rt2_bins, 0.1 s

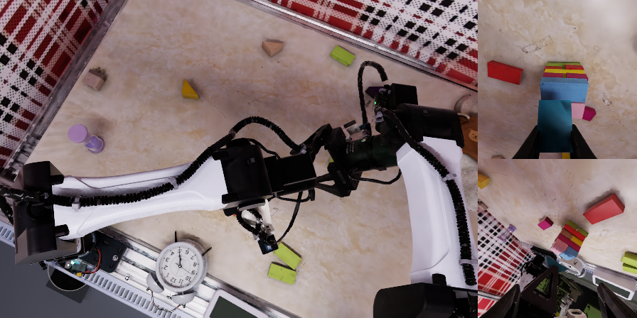R 336 -82 162, -32 62 -72, -40 -78 -49, 78. L 244 6 128, 6 0 -100, -72 69 -5, 29. Camera 162 -9 766, 21 9 -97, 42 -91 1

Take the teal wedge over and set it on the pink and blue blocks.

0 128 128 128 128 128 129 43 128 128 128 128 128 128 205
